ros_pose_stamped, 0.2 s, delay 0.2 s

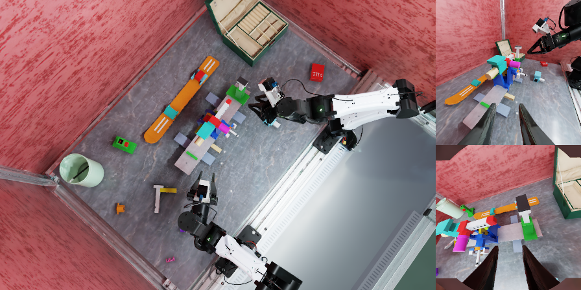R 294 -128 196, 84 18 -51, 2 -95 -32, 36. L 256 178 189, 49 -86 -14, -87 -49 0, 34. Camera 149 255 1323, 13 -16 -98, -77 -64 0
right_pose: {position: {x: 0.2943, y: -0.1277, z: 0.1964}, orientation: {x: -0.865, y: 0.070, z: -0.475, w: 0.144}}
right_gripper: {position: 0.0360}
left_pose: {position: {x: 0.2561, y: 0.1775, z: 0.1889}, orientation: {x: 0.653, y: -0.379, z: 0.567, w: 0.331}}
left_gripper: {position: 0.0337}

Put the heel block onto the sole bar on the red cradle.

right_pose: {position: {x: 0.2887, y: -0.1555, z: 0.1804}, orientation: {x: -0.904, y: -0.100, z: -0.410, w: 0.072}}
right_gripper: {position: 0.0365}
left_pose: {position: {x: 0.2560, y: 0.1775, z: 0.1890}, orientation: {x: 0.652, y: -0.379, z: 0.567, w: 0.331}}
left_gripper: {position: 0.0342}
